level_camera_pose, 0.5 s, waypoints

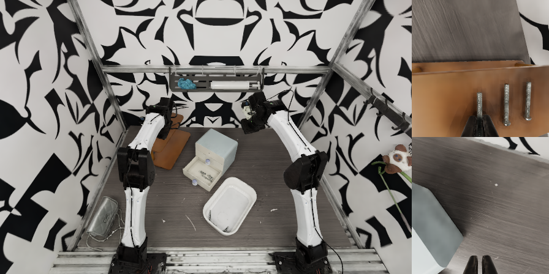R 212 607 638, -15 88 45, 95 0 31, 3. L -213 658 656, -24 88 42, 31 -34 89, 4. Camera 820, 2 72 69, 100 -2 0
R553652410485588545595500531003 L447664414476588542531466589004

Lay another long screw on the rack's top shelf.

L447665414475588541531467589016
